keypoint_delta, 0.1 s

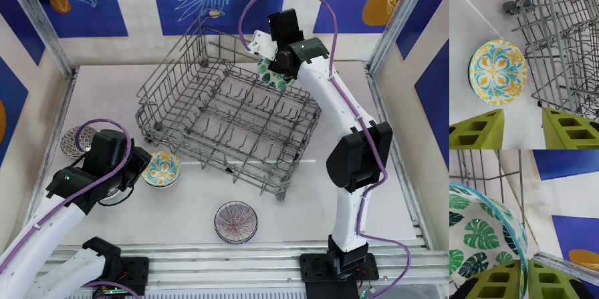R 164 651 708, 12 64 76, 35 -74 57, 4. L -220 739 405, 20 75 63, 58 -60 54, 29. Camera 938, -1 86 52, 100 1 0

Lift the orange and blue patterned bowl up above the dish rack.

R520520523538473515532476506 L485527496502522478503520460
